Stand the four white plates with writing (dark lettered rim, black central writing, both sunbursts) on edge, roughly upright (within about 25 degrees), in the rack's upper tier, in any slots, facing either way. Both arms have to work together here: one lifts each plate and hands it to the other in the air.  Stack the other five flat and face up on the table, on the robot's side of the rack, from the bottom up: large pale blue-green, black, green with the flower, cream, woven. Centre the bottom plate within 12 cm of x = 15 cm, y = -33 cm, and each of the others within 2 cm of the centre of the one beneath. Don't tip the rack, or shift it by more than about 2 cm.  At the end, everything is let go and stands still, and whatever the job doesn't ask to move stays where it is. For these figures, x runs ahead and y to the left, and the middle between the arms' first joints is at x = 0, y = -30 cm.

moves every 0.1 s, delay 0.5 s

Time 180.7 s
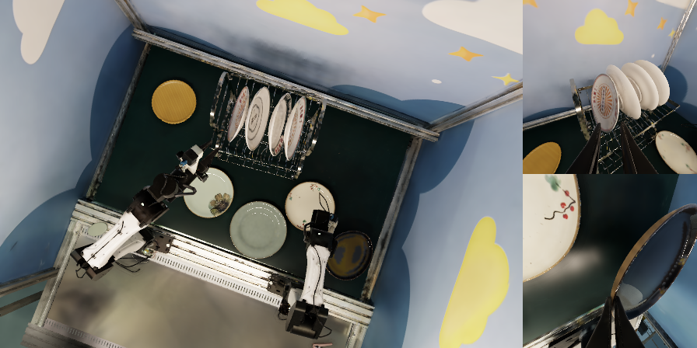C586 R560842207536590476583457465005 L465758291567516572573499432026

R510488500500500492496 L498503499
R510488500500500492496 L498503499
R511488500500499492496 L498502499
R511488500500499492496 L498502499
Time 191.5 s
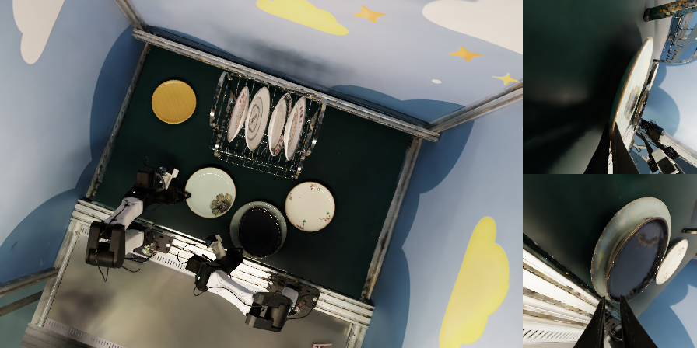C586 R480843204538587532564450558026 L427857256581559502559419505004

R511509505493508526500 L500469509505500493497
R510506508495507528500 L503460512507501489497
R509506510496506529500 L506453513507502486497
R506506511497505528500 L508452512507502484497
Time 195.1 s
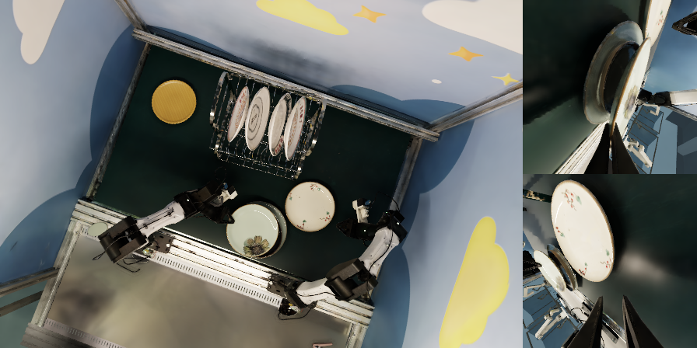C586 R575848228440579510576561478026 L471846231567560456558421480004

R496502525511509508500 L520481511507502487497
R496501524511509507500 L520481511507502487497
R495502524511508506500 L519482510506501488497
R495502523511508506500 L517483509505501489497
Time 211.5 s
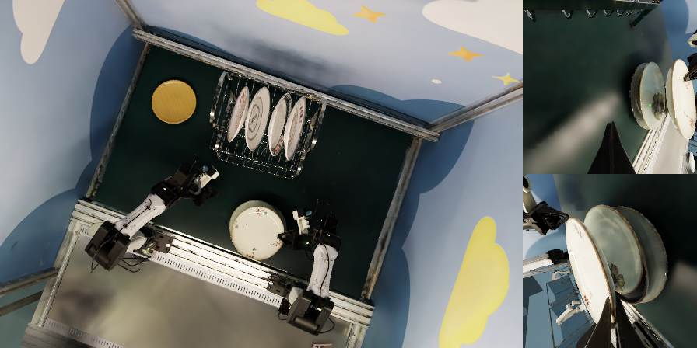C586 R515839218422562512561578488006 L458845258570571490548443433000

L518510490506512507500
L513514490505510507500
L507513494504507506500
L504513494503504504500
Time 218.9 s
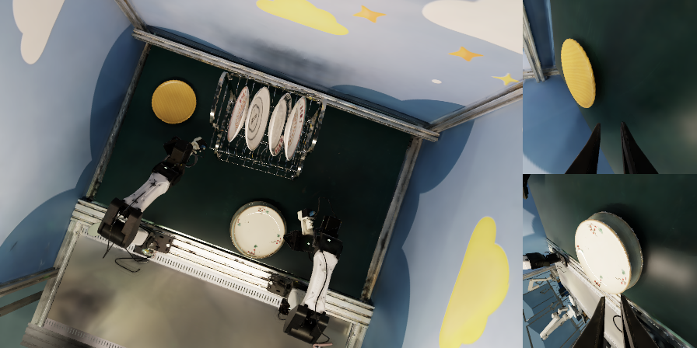C586 R521834218438578510576563486021 L416851312481571568521570432027

R511508496500498491500 L505490517507499501500
R511508496500498491500 L504492517505499501500
R511508496500498491500 L503493517505499500500
R511508496500498491500 L502494518505499500500
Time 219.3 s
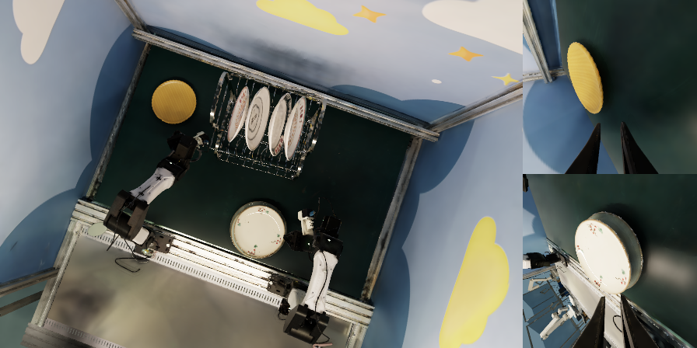C586 R521834218438578510576563486021 L417852318477567570519574435027

R511508496500498491500 L501494515505499500500
R511508496500498491500 L501492513504499500500
R511508496500498490500 L501490512504499500500
R511508496499498491500 L501490512504499499500
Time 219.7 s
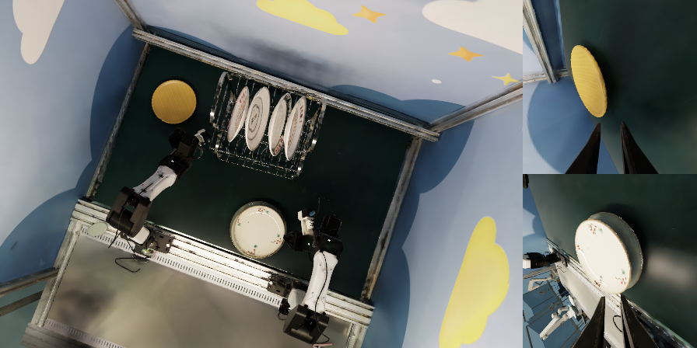C586 R521834218438578510576563486021 L418852320476565572517576437027

R510508496499498491500 L500491511504499500500
R510509496498498492500 L500491511504499500500
R510508496499499493500 L500491510504498499500
R509508496499499493500 L500492510503498499500
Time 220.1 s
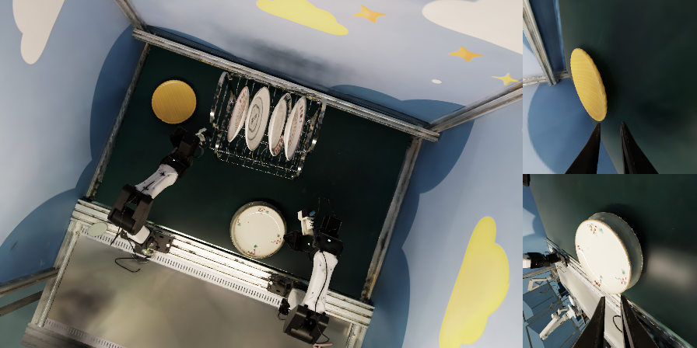C586 R522834218438578510577563487021 L418853321476565572517576437027

R509508496499499493500 L500492510503498499500
R508508496498499493500 L500492510503498499500
R508508496498498493500 L499493509503498500500
R508508496498499493500 L499493509503498500500
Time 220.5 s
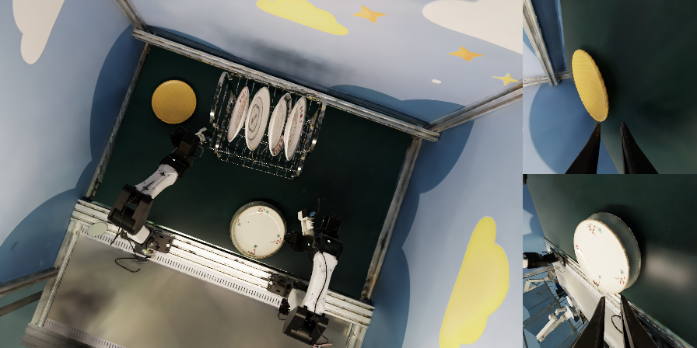C586 R522834217439579510578562487021 L418853321476565573516576437027

R508508496498499493500 L499494508503498500500
R508508496498499493500 L498495506
R508508496498499493500 L498495506
R508508496498499493500 L499495506
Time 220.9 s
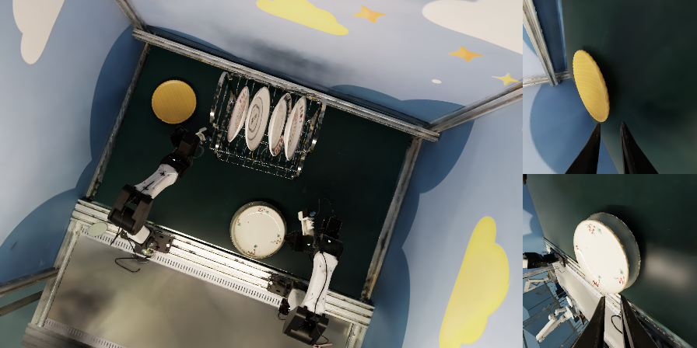C586 R522834217439579511578562487021 L419852322477564573517577438027

R507507497499499494500 L499495506
R505506497499499495500 L499495506
R503504498499499497500 L499495506
R502504498 L499495506
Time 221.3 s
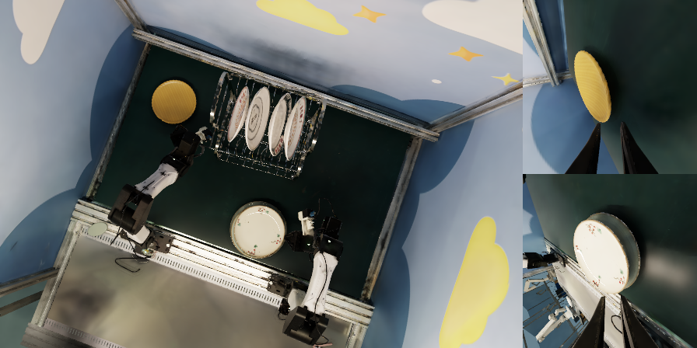C586 R522834217440579510578561487021 L419852322476564573517577438027

R501503498 L499495506
R501503498 L499496505
R500503498 L499498503
R500503498
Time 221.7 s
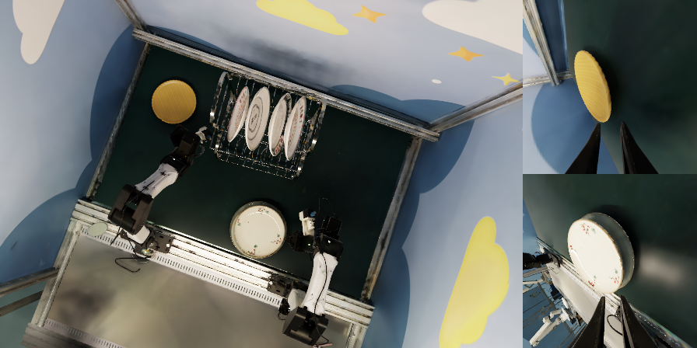C586 R524835217443582510581557488021 L419852322476564573517577438027

R500503498
R501503498
R503497498499501500519 L498503506
R504490498499502500519 L496507511501500500500
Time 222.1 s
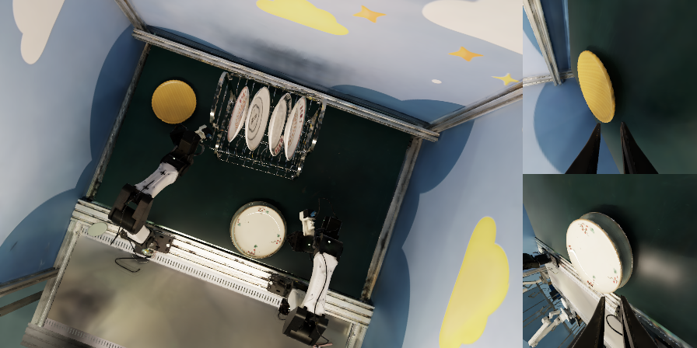C586 R524835217444582510581557487021 L418851324475563574517578440027

R508476499499504500510 L494511516502500500500
R512463500500506500500 L495513518
R512464499500506499500 L498510516502502500500
R510463495498506500500 L501507516502503499500
R509463493496506501500 L502506516502503499500
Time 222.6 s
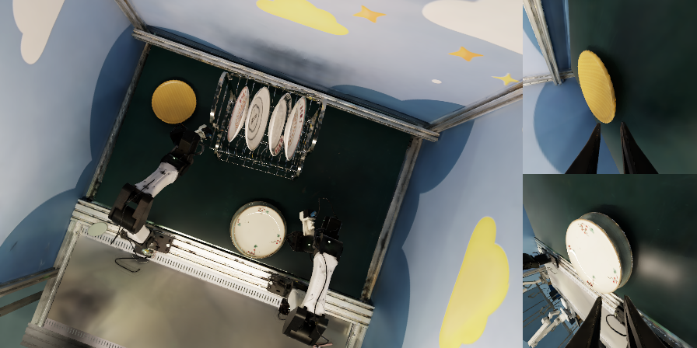C586 R525835217444582509581557487039 L418852325475562574518578440027

R508467494496505502500 L503505514502503498500
R506473494496504502500 L502506512501503499500
R503481492496503502500 L502506510500503499500
R501488494496502502500 L503503508500503499500
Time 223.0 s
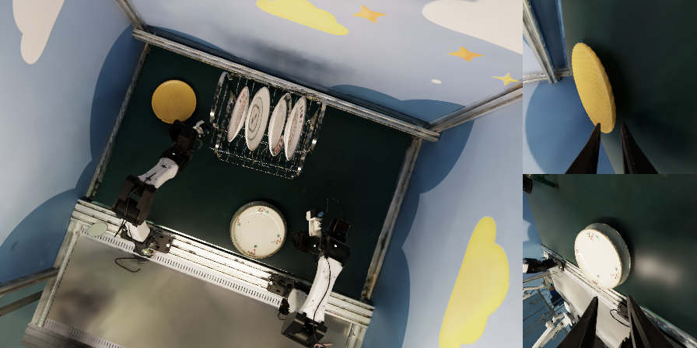C586 R529825218446583516581556483039 L415857329473561574518579441027

R501493496497501502500 L504501505500503499500
R500497497497501502500 L504500502
R501498498 L505500501
L504501501499502499474
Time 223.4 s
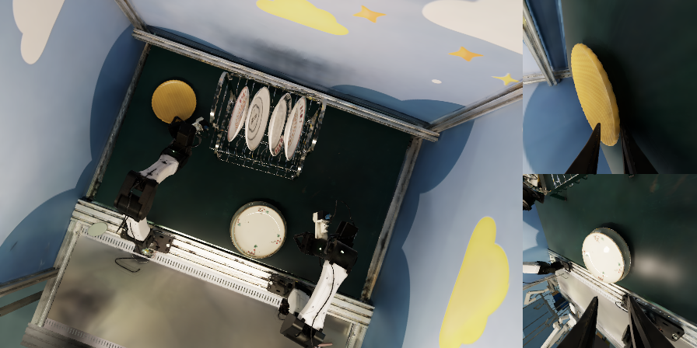C586 R532815218447583518580556479039 L414859333473560575518580442027

L504501500499502499474
L504501500499502499490
L502511493495503500495
L501516489492504501500
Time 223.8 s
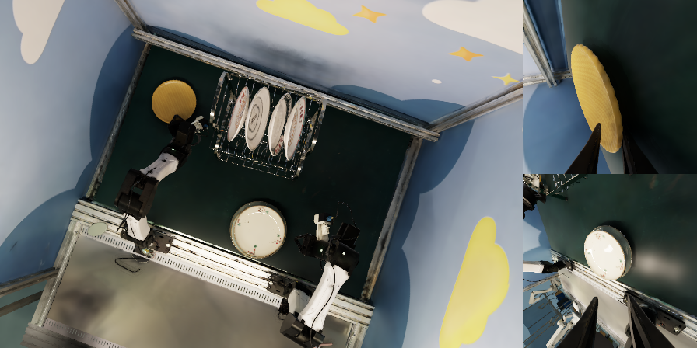C586 R532814217446583517579556477039 L414859334473560575518580443027

L501516489492504501500
L501516489492504501496
L502516489492504501496
L502516489492504501496
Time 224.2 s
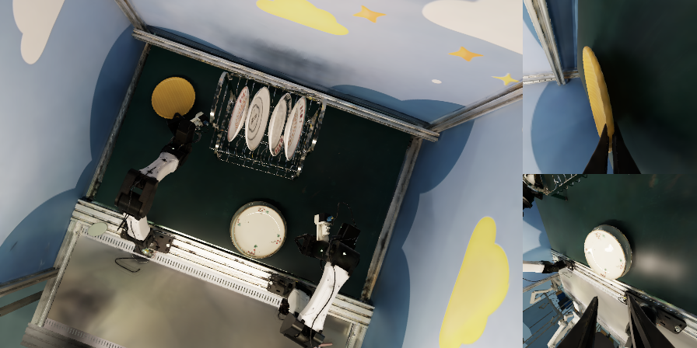C586 R532814217446582517579557476039 L414855337473555579520583448006

L501516489492504500496
L502516489492504500496
L502510489495504501496
L501504489497504502496
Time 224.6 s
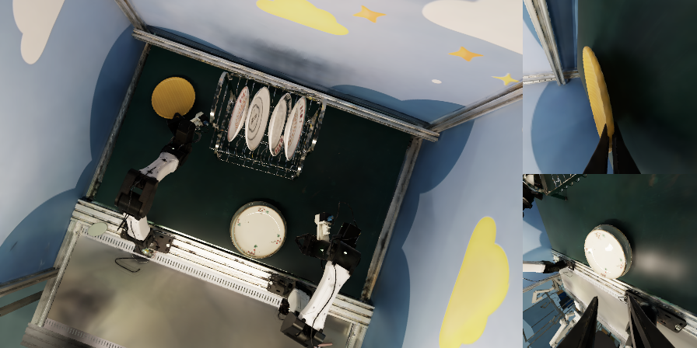C586 R532814217446582516579557476039 L414855337473555579520583448006

L501489489504503504496
L501474490510503506496
L501459491515502507496
L502446494520502507496
L503445501521501504496
L503436496522501500496
L502433488522502497496
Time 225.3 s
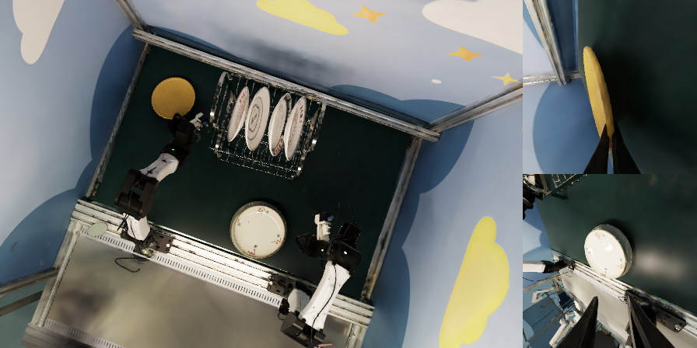C586 R532814217446582516579557476039 L413855336473553580517585450005

L501439485519502496496
L502443479516503494496
L502448474513504493496
L501453465510505492496
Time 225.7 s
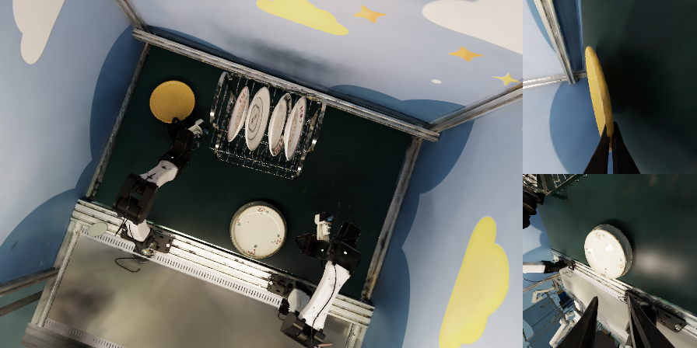C586 R532814217446582516579557476039 L413850332472545585507589455005

L503460474509504493496
L503465474507505492496
L503470469505506492496
L501471460503507492496
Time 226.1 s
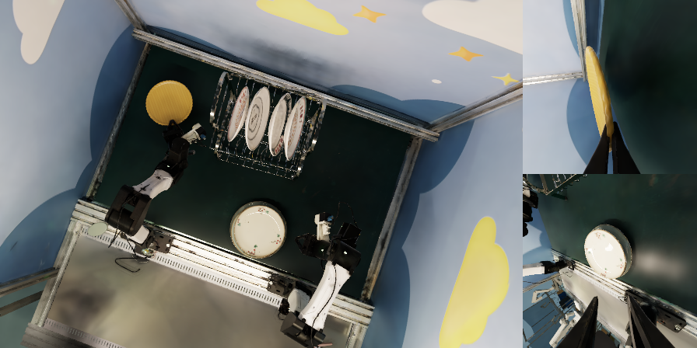C586 R532814217446582516579557476039 L412839325476538589507592462005

L502473470504506492496
L503473471504506491496
L502477467503506492496
L501477459502507492496
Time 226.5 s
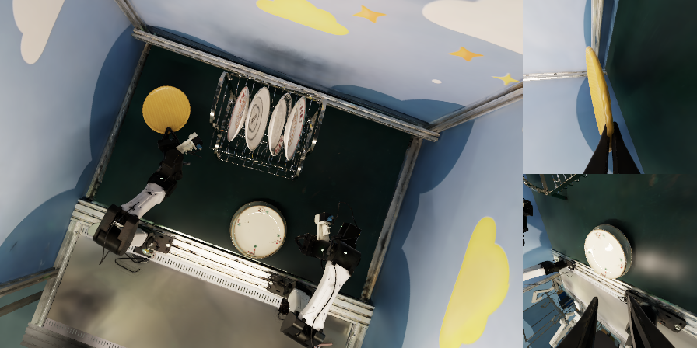C586 R532814217446582516579557476039 L412831315482537591509593464005

L501478469503505493496
L501478469502505492496
L500483466501506493496
L499482458500507493496
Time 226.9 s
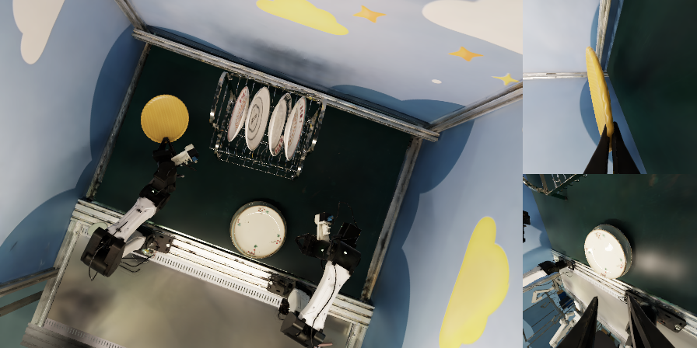C586 R532814217446582516579557476039 L412825305489537592511593464005

L499484468501505493496
L499486468500505494496
L498488466499505494496
L498482459499506493496
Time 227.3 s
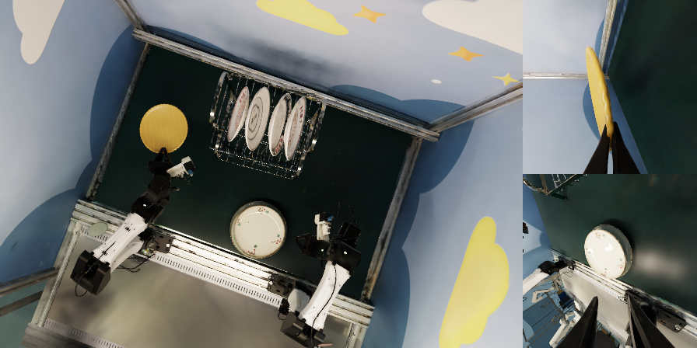C586 R532814217446582516579557476039 L412819295497536593514592464005

L497480469502504493496
L501482470501504495496
L507483468502505496496
L509482466502507495496
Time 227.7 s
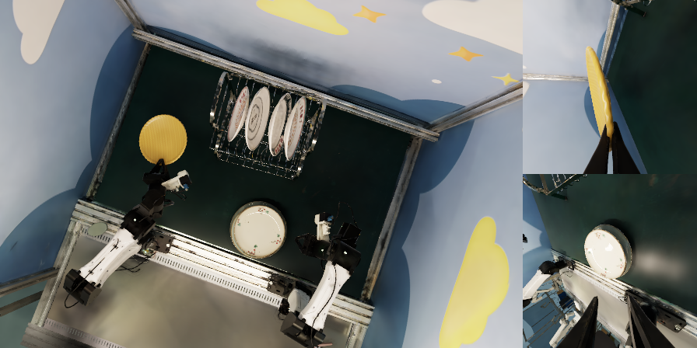C586 R532814217446582516579557476039 L412815284505538592515591462005

L513484469504507495496
L515488474504505496496
L520493475504506497496
L513492484504502496496
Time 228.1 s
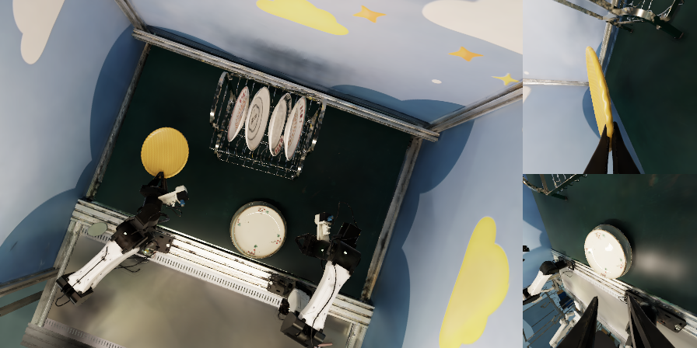C586 R532814217446582516579557476039 L414813272516540590512590458005

L513490486505501495496
L516490485505502495496
L525492479505506495496
L519490485503504494496
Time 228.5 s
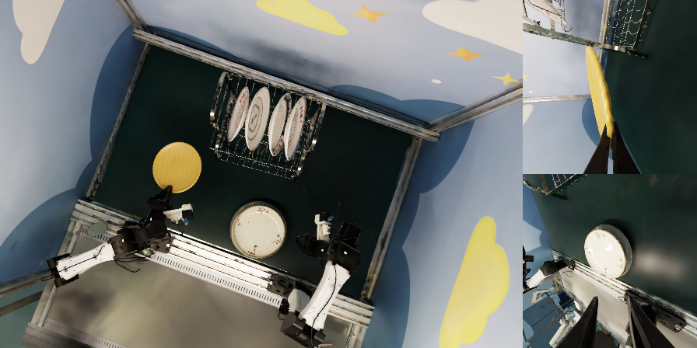C586 R532814217446582516579557476039 L423814260531541586503590457005

L520489486503503493496
L523488485503504493496
L531489478504508493496
L526487484503506492496
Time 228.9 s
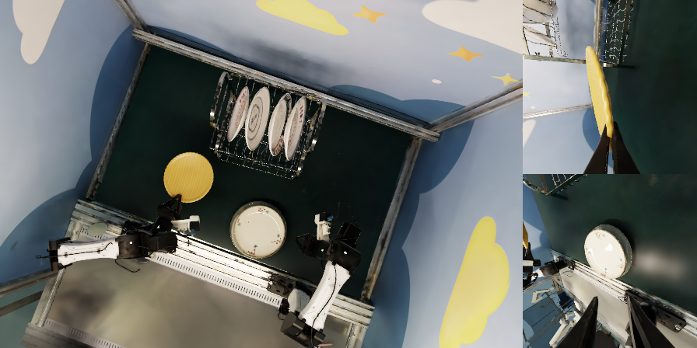C586 R532814217446582516579557476039 L430817253538542583493590458005

L527486484502506490496
L530486482502507491496
L536489476502510492496
L530488480502508493496
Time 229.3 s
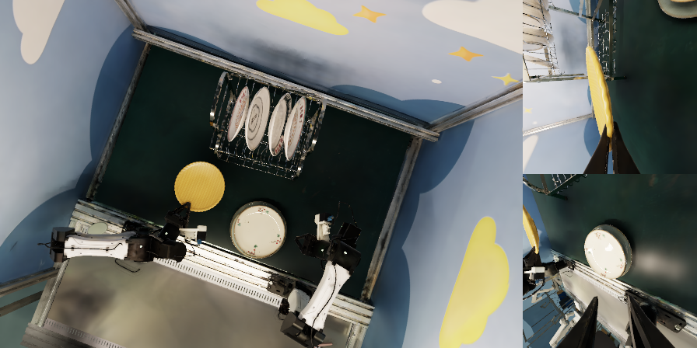C586 R532814217446582516579557476039 L437820246544544578483590459005

L531487479501509492496
L534486477500510492496
L541488471499513493496
L534488477499510493496
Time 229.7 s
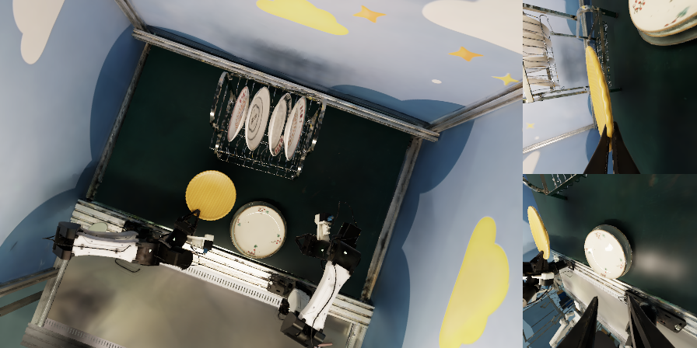C586 R532814217446582517579557476039 L445823240551544574477590462005

L535487476499511493496
L537487473499512493496
L543489468499515494496
L536487474498512493496
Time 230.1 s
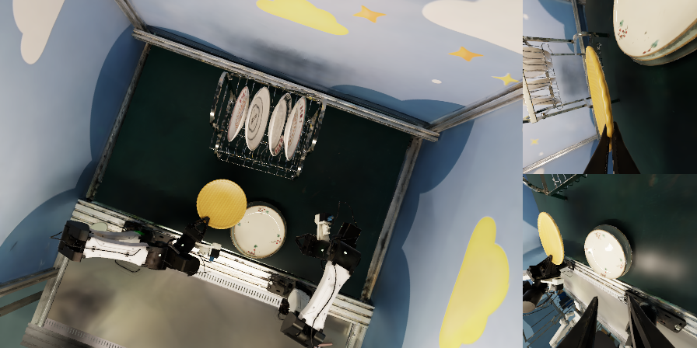C586 R532814217446582517579557476039 L453826233557546568469589466005

L536487474498512493496
L536487473498512493496
L537489472498512493496
L532488475498510493496
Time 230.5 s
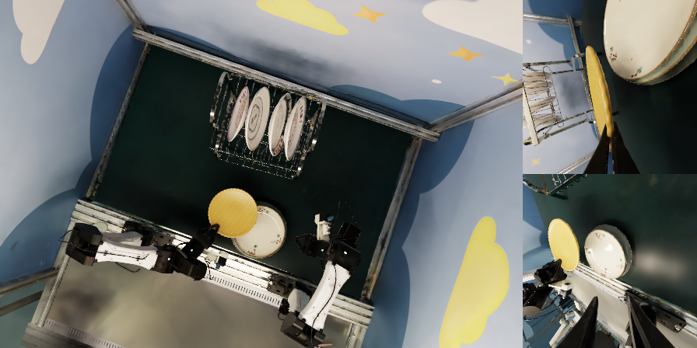C586 R532814217446582517579557476039 L462830226563548561462588471005

L526489480498508492496
L522489484498506491496
L519491487498505491496
L517491489498504491496
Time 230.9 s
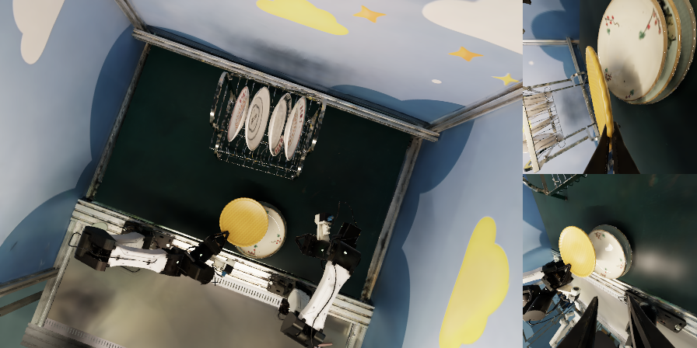C586 R532814217446582517579557476039 L470833220568551553455586475005

L514491490498503492496
L511490492498502492496
L509492493498501492496
L508493494499501492496
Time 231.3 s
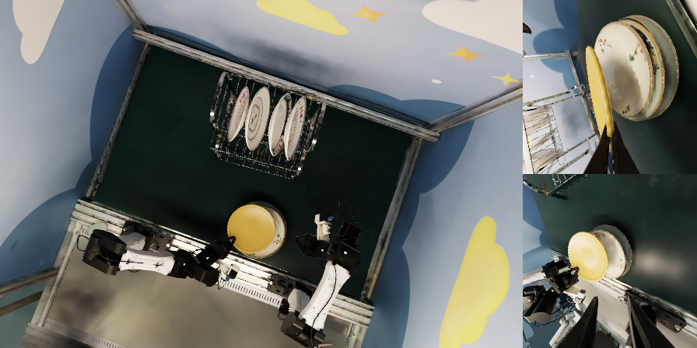C586 R532814217446582517579557476039 L475836216571552548453585477005

L506496495499501493496
L504496496499501494496
L503494497499500494496
L504491497499500494496
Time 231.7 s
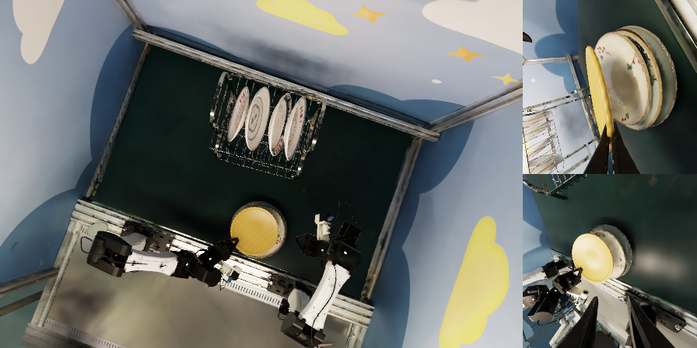C586 R532814217446582517579557476039 L477837215572551546453586478005

L504490497499500494496
L503490497499500494496
L503490497499500494496
L503490497499500494496
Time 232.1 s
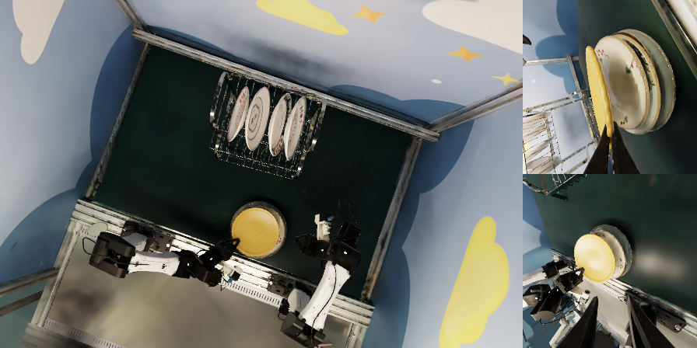C586 R532814217446582517579557476039 L477839214573551546454586478005

L503490497499500494496
L503490497499500494496
L503491498499500494496
L502492500499499495496
L501493501500499497496
L501494501
L500494501
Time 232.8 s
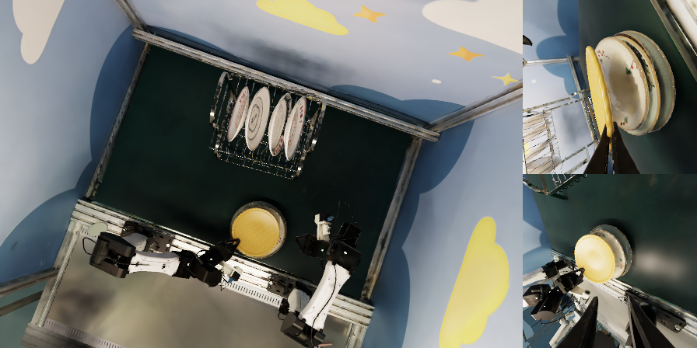C586 R532814217446582517579557476039 L478838213574550545455586478005

L500494501
L505497502501497499496
L509500503502495500496
L511508503503493500496
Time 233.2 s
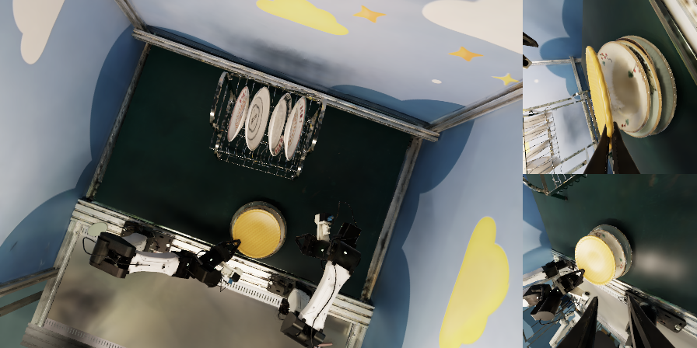C586 R532814217446582517579557476039 L478838213575549544456587477005

L513512502502493499496
L509513502501494498496
L507511501500496497496
L506506501499497496496
L504508501499498498496
L501507501500499500514
L500506502500499502511
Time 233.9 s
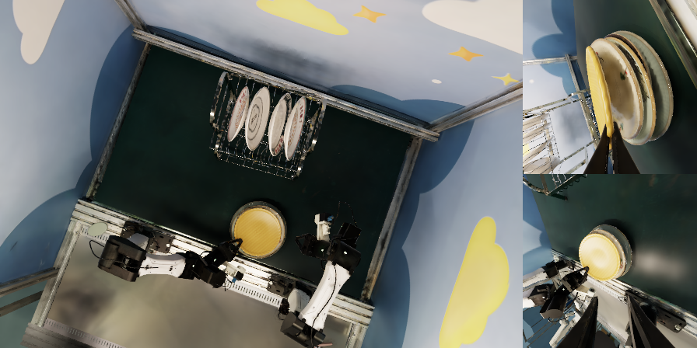C586 R532814217446582517579557476039 L480845214571551549453586479005

L498506502500500503508
L498505502
L495503500
L493501498
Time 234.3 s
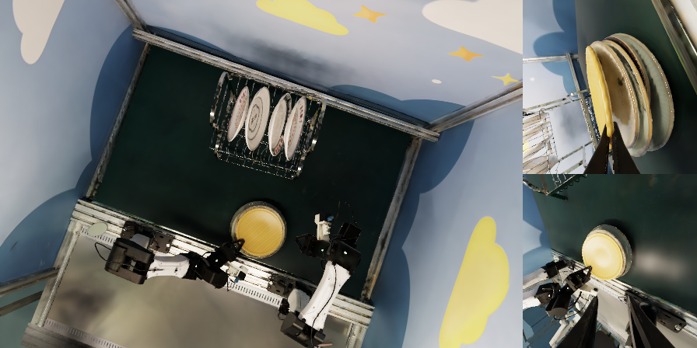C586 R532814217446582517579557476039 L482845213572548550457588478007

L486495494
L479489490
L473477488500498501500
L470472489501497501500
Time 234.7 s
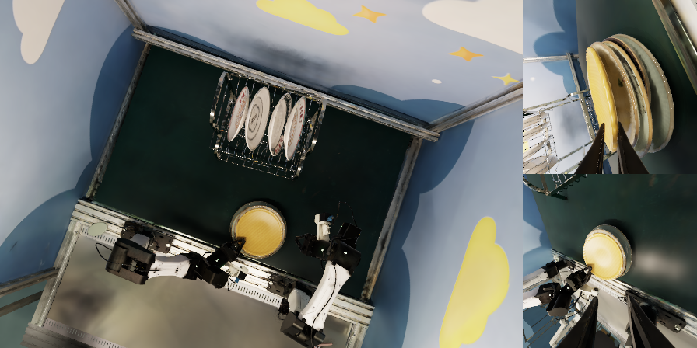C586 R532814217446582517579557476039 L482845213572548550457588478016

L474479496502496502500
L478479499502496503535
L481480501502496504535
L483479500502496504519
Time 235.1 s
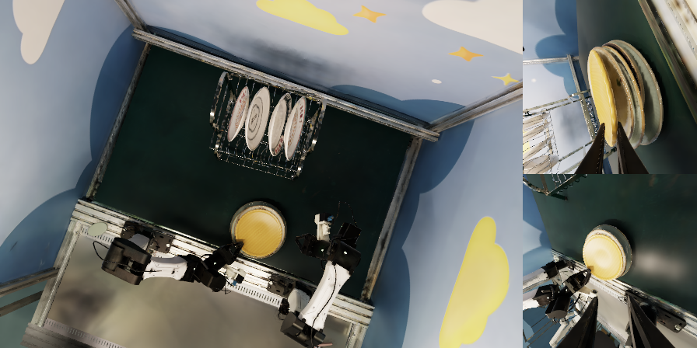C586 R532814217446582517579557476039 L479842208574548547457588478016

L485480500502497503500
L486484502502497503500
L487490504503497504500
L489490504503497503500
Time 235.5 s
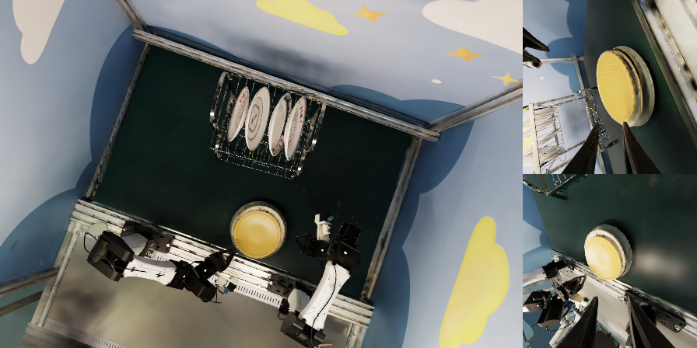C586 R532814217446582517579557476039 L473834205574547548459588477049

L491489503502498503500
L491488503502498502500
L492487502
L492487502
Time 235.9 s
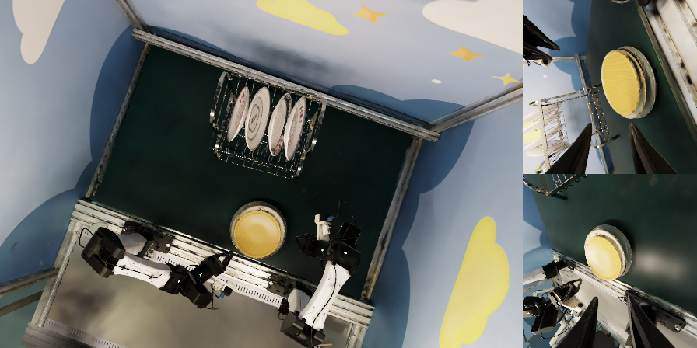C586 R532814217446582517579557476039 L470829203574547549459588477050

L493489502
L494491503
L494494504
L495495504
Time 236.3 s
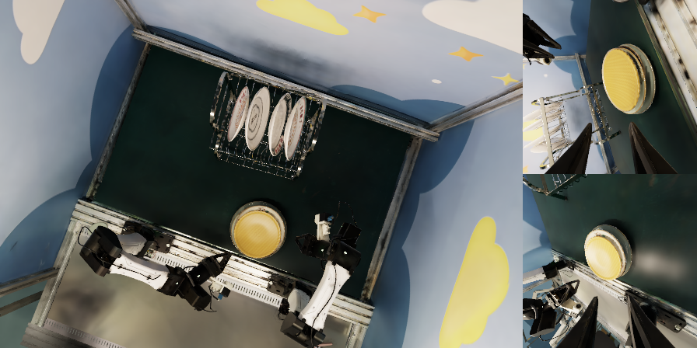C586 R532814217446582517579557476039 L469826203573547549459588477050

L495495504
L496495504
L496495504
L496494504
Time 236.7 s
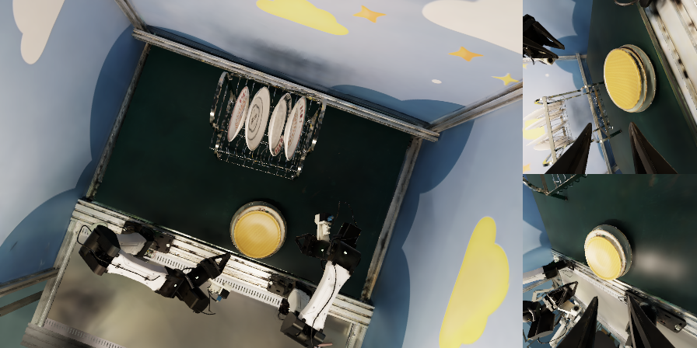C586 R532814217446582517579557476039 L468825202573547549459588477050

L496494504
L496495504
L496495504
L496495504
L496495504
L496495504
L497495503
L498496502
L499499501
hold
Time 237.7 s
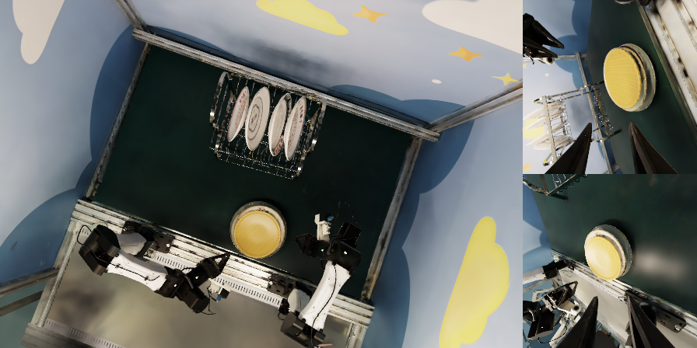C586 R532814217446582517579557476039 L468825203573547550458588477050

hold
hold
hold
hold
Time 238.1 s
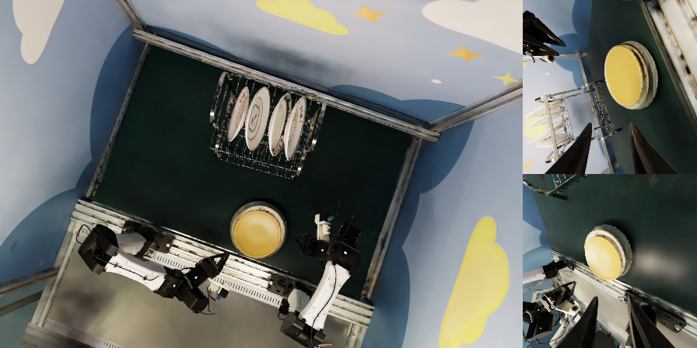C586 R532814217446582517579557476039 L467824203572547551458588477050

hold
hold
hold
hold
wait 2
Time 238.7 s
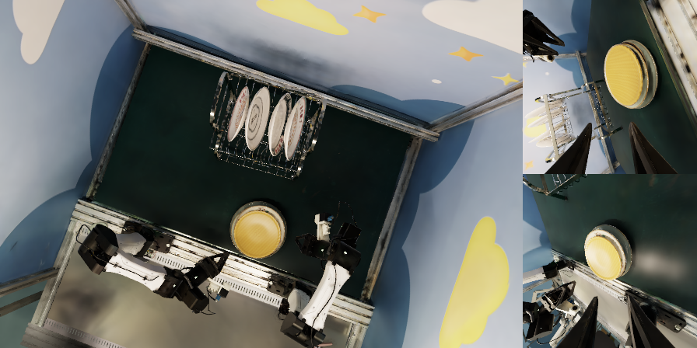C586 R532814217446582517579557476039 L467824203572547551458588478050

hold
hold
